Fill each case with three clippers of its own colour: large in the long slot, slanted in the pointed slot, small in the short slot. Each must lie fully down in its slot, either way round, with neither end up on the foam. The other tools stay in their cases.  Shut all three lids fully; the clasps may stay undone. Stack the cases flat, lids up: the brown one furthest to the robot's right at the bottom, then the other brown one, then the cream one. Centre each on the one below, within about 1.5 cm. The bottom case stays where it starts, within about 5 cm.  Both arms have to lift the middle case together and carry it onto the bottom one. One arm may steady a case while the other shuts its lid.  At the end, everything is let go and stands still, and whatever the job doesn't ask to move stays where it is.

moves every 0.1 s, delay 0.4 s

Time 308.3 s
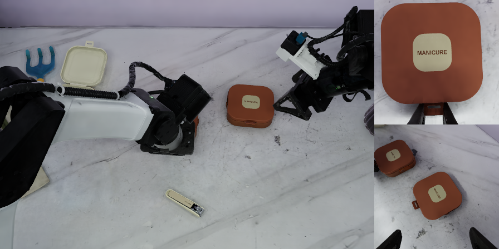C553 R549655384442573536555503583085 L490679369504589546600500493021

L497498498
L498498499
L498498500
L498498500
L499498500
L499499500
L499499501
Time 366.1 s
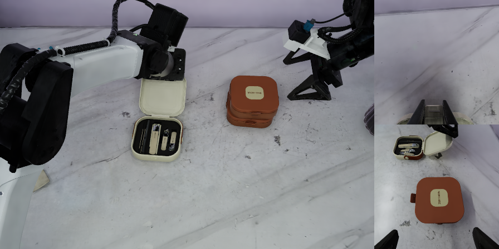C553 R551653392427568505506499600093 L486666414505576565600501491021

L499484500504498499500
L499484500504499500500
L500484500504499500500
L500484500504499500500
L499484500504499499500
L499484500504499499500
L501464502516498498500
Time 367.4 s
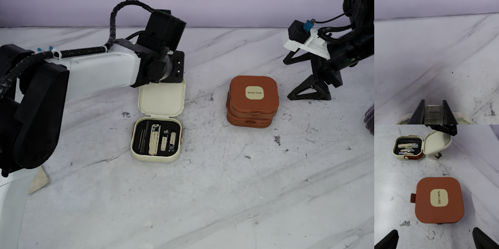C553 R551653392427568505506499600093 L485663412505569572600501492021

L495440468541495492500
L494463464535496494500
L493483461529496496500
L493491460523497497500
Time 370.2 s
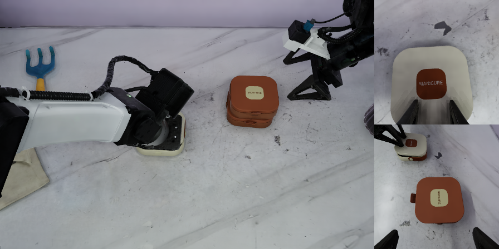C553 R551653392427568505506499600093 L484673369504586551600500491038

L490526484491499504500
L490526484491499504500
L490526484491499504500
L489526484490499504500
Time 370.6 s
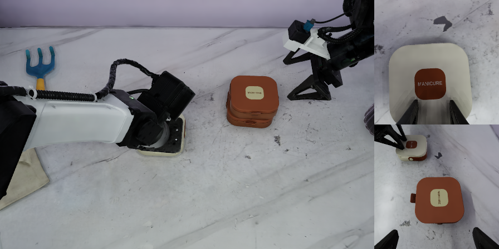C553 R551653392427568505506499600093 L485674369505586551600500491038

L489526484490499504500
R493501498 L490514486490499504500
R485503495 L491501488490499504500
R472505491499499498500 L493477492491500504500
R460502488 L495454499493501503500
R450498488502499497500 L490456504500517497512
R447498487503500496500 L482466504505533492512
R448500490503502496500 L475487500508547490517
R449503492503503496500 L483497504512555487511
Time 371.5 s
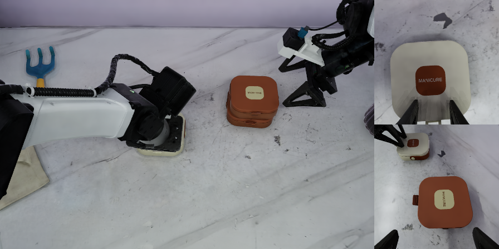C553 R549657390427568503506502600093 L484673368504588547600501490038

R450505493503503496500 L495501506516561484517
R450505494504504496500 L502497505518564481511
R449504494504504497500 L505492504521566479516
R449503494505504497500 L505496501520566478511
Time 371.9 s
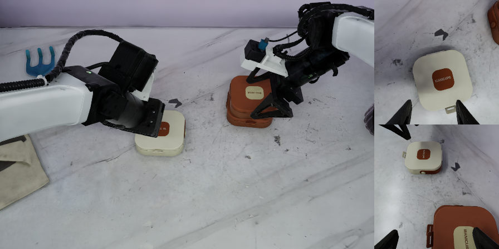C553 R529659382429570498501504600093 L476663372521586546594494467057

R453505496505504498500 L505500497518563479515
R457508497505504498500 L504499494517560479509
R471512502505504499500 L505504486513550481508
R483516506505504499500 L505511480508540483500
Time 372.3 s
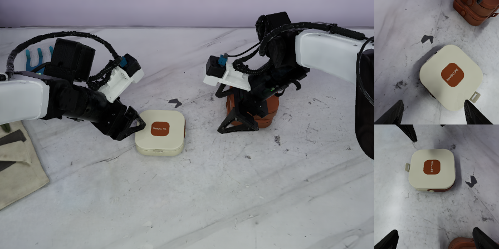C553 R512664377432573496500506600093 L470665376556575535563488423078

R493514509504504500500 L506509475502526487500
R497511509503504499500 L506501477499516490500
R498508508502503499500 L506493481498508492500
R498508506 L506491488497504493500
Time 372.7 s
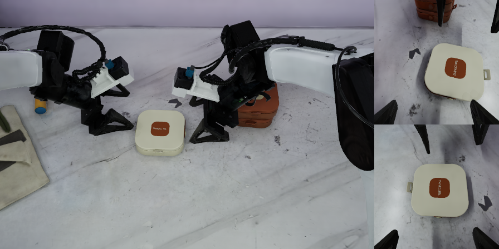C553 R500667373434575497500504600093 L467669382578562511515499401092

R498508504 L505492490496502493500
R498508504 L504492490495502494500
R498508504 L504493491495501494500
R498508504 L504493491494501494500
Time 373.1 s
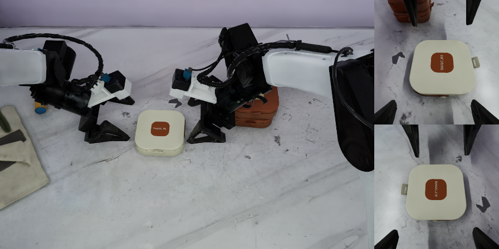C553 R499668374433575500503502600093 L468672378581558500499502400093

R498508504 L504493491494501494500
R498508504 L504493491494501494500
R498508504 L504493492494501494500
R498507503 L504493492494500495500
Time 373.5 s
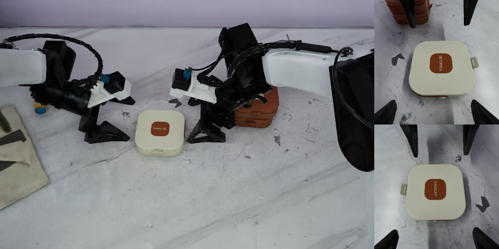C553 R499668374434575500503502600093 L468672378582557500498503400093

R498505501 L504493492494500495500
R498502500 L504494492494500495500
L503494492494500495500
L503494492494500495500
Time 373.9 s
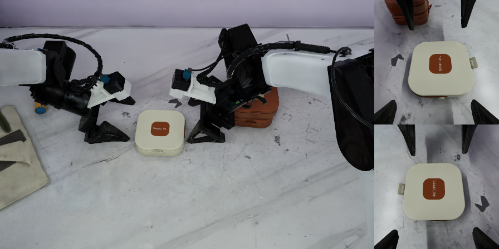C553 R499669375434575501504502600093 L468671378582557500497504400093

R500501498 L504494492494500495500
R500501498 L504494492494500495500
L504494492494500495500
L503494492494500495500
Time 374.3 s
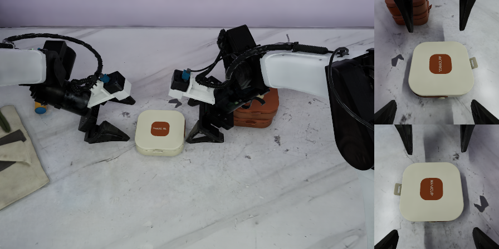C553 R499670376434575502504501600093 L468671378582557500497504400093

L503494492494500495500
L503494493495500495500
L503495493495500496500
L503495494495500496500
L502496494495500496500
L502495494495500496500
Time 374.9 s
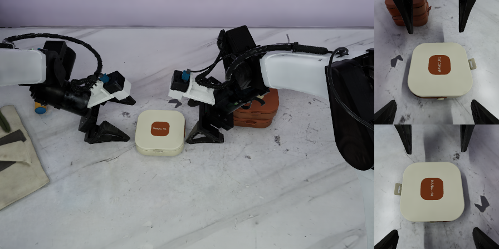C553 R499670375434575502504501600093 L468671377583556499497503400093

L502496494496500496500
L502496494496500496500
L502496495496500496500
L502496495496500496500
L502496495496500497500
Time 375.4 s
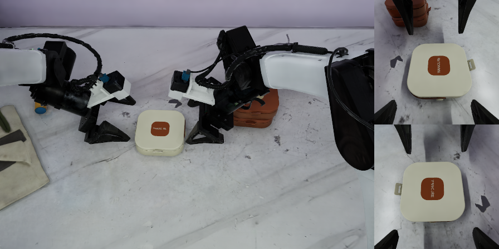C553 R499670375434575502504501600093 L469671377583556499497502400093

L502496495496500497500
L502496495496500497500
L502496495496500497500
L502496495496500497500
L502497495496500497500
L501497497497500497500
L501498498
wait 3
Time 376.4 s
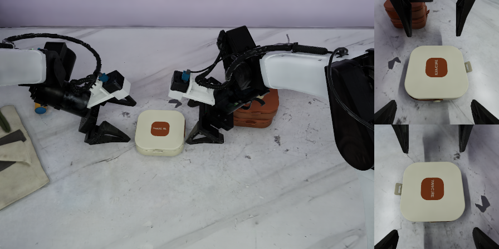C553 R499670375434575502504501600093 L469670376584554497497500400093

hold
R499508499 L500509500
R499514498 L500515499
R498518498 L500520499
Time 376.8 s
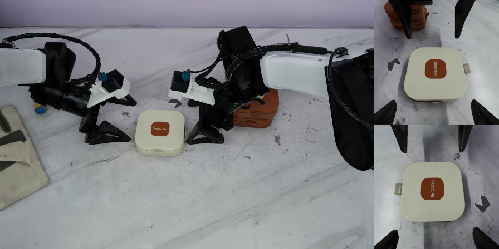C553 R499670375434575502504501600093 L469670376585553497497499400093

R497517499 L499521499
R496512501 L499517498
R496509503 L501515498
R495508505 L502514498
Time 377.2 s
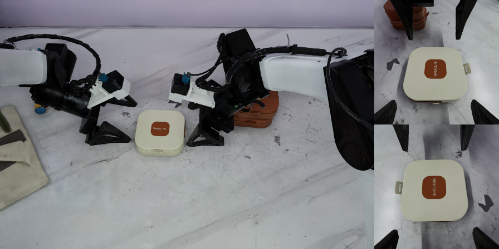C553 R499672374435576501504502600093 L469671376585553496497499400093

R495509504 L503515498
R495511503 L504516497
R495511502 L504516497
R496508503 L503513497
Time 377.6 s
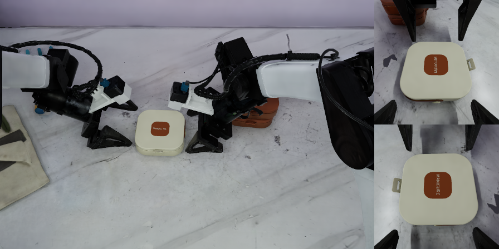C553 R498676373435576501503502600093 L469674376585553497497499400093

R498506503 L502510497
R499503504 L502508497
R500503504 L502508496
R500503503 L502507496
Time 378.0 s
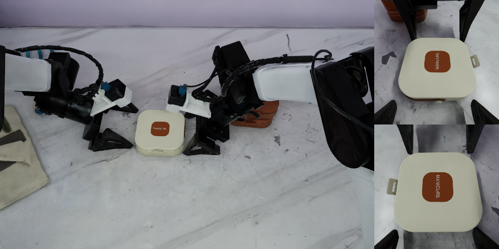C553 R497679373434575501503502600093 L469677376585553498497499400093

R500503503 L502507496
R500503503 L502507496
R500503503 L502508496
R500503503 L502508496
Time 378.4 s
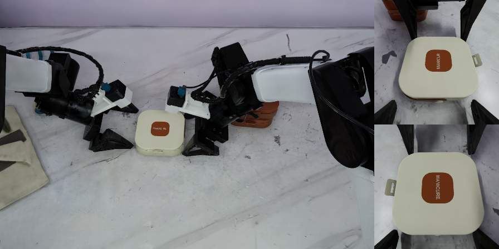C553 R497679374434575501503501600093 L469677377585553498498500400093

R500503503 L502507496
R500503503 L502505496
R500503503 L502505496
R500503502 L502504497
R500502502 L502503497
L502503497
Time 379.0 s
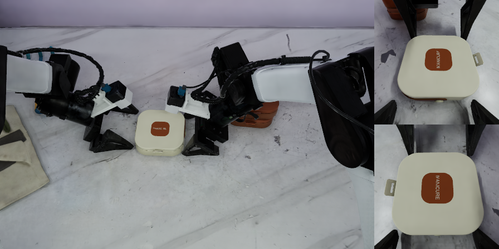C553 R497679374434575501503501600093 L469678377585553498498499400093

L502503497
L502503498
L502503498
L502502498
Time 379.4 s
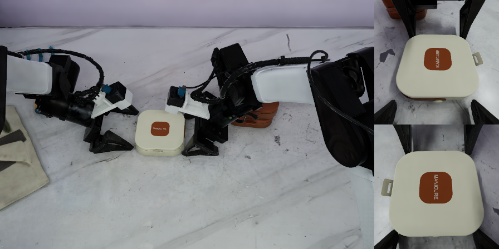C553 R497680374434575501504502600093 L469678376585553498498499400093

L501502498
L501502498
L501502498
L501502498
L501502499
L501502499
L501502499
R494499503501499501500 L507501498501500502500
R487498505 L512501498502500503500
R484497504502498502500 L513501495501501503500
R484495501502497503500 L510499497502502503500
R484492500502497505500 L509496495501502501500
R480488500503496507500 L512494494501503500500
R478484501504496508500 L512492494501503499500
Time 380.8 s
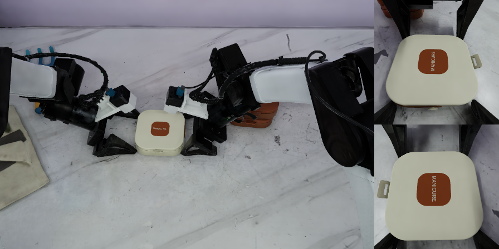C553 R495680375434575501503501600093 L472680375585553497497498400093

R476480502505495509500 L513491495501503499500
R476477504506495510500 L512488496502503498500
R477475505506496510500 L512485496502503497500
R478459503507496511500 L512473498502503497500
R479443502507496511500 L512461500503503496500
R479439502508496511500 L512457500503503496500
R479434504508496512500 L512454502505503496500
R479439505509495512500 L512461503506503496500
R479447505509495512500 L512468502505503496500
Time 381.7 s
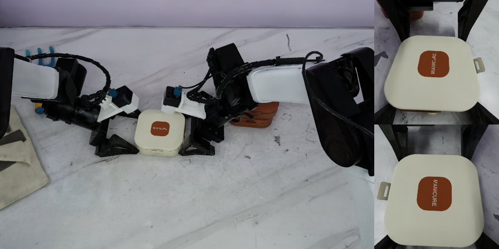C553 R495680374434575501503501600093 L472680375585553497497498400093

R479452504508495512500 L512474502505503496500
R479453504509495512500 L512475502505503496500
R479454504509495512500 L512475502505503496500
R478453504509495512500 L512475502505503496500
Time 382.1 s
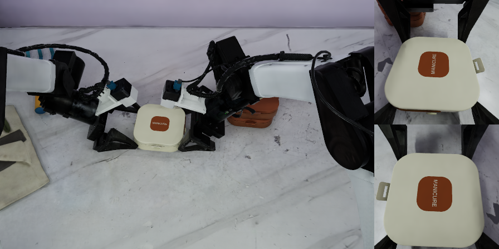C553 R495675374434575501503502600093 L473675375585553497497498400093

R479454504509495512500 L512475502505503496500
R479453505509495512500 L512476502505503496500
R479453504509495512500 L512478502505503496500
R479453504509495512500 L511479502505503496500
R478454505509495512500 L511480502505503496500
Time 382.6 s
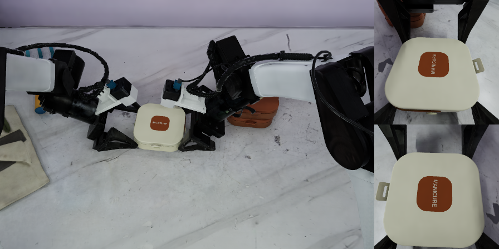C553 R495675374434575501503502600093 L473674375585553496497498400093

R478453505509495512500 L511480502505503496500
R485447505508494513500 L515474503504502497500
R493440505507494513500 L518468503503502497500
R496432505507493513500 L522460505503502497500
R497426505507493514500 L523455506504502497500
R497425505507493514500 L523456507504501497500
